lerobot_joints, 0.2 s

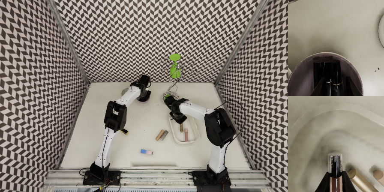R joints 29 114 79 -53 21 82, 355 -175 35, 21 -29 -93, -80 -59 0, 21. L joints -25 139 125 -46 -1 -2, 539 64 67, 44 -19 -88, -39 -92 0, 31. Camera -115 70 877, 63 0 -78, 0 -100 0
{"right_j1.pos": 29.1, "right_j2.pos": 113.6, "right_j3.pos": 79.2, "right_j4.pos": -52.7, "right_j5.pos": 21.2, "right_j6.pos": 82.0, "right_grip.pos": 22, "left_j1.pos": -24.7, "left_j2.pos": 139.4, "left_j3.pos": 124.8, "left_j4.pos": -46.0, "left_j5.pos": -0.6, "left_j6.pos": -1.6, "left_grip.pos": 33}

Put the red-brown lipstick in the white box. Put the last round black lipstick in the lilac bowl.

{"right_j1.pos": 28.8, "right_j2.pos": 114.8, "right_j3.pos": 79.4, "right_j4.pos": -51.4, "right_j5.pos": 21.7, "right_j6.pos": 81.6, "right_grip.pos": 0, "left_j1.pos": -24.6, "left_j2.pos": 134.9, "left_j3.pos": 121.8, "left_j4.pos": -48.1, "left_j5.pos": -0.7, "left_j6.pos": -2.4, "left_grip.pos": 33}
